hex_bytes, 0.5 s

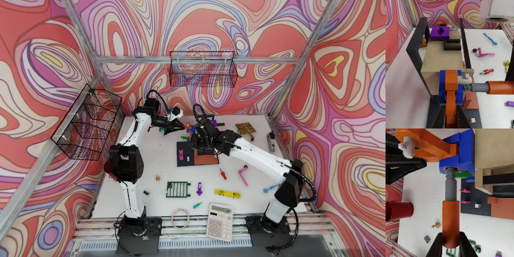R 4 649 445, -49 73 47, 85 51 9, 17. L -50 636 538, 90 43 7, 8 0 -100, 10. Camera 890, 1 77 64, 100 -1 0

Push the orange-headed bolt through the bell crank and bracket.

8007FF7F97F97FB800FFF800800800800800800FFF
